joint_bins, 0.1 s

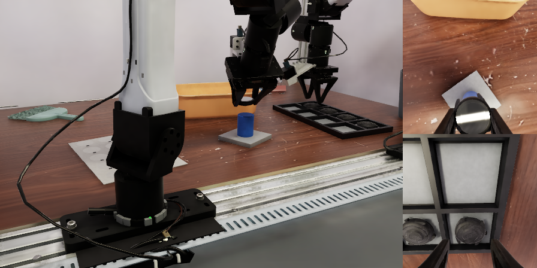R joints 0 110 78 -56 1 -88, 359 -306 37, 3 0 -100, 100 -8 3, 47. L joints -63 94 63 -37 -24 -48, 219 8 91, 51 -13 -85, -20 -98 3, 38. Camera -429 419 266, 86 -41 -32, -43 -90 0

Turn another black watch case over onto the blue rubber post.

128 128 128 128 128 128 125 133 133 132 132 132 138 85
